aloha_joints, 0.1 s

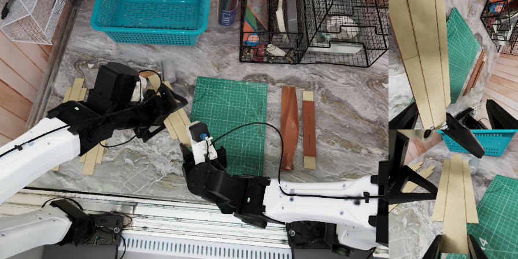R joints 75 91 33 25 37 31, 196 35 104, 75 48 -45, 47 -87 -16, 29. L joints -30 75 44 -18 21 -67, 266 78 135, 34 -62 -71, 35 -62 70, 86. Camera -1 -3 721, 36 4 -93, 2 -100 -4
[-0.525, 1.306, 0.767, -0.318, 0.369, -1.170, 0.99, 1.305, 1.590, 0.581, 0.438, 0.643, 0.535, 0.33]

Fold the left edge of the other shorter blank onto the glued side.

[-0.552, 1.347, 0.862, -0.400, 0.345, -1.178, 1.00, 1.321, 1.585, 0.603, 0.413, 0.662, 0.490, 0.00]
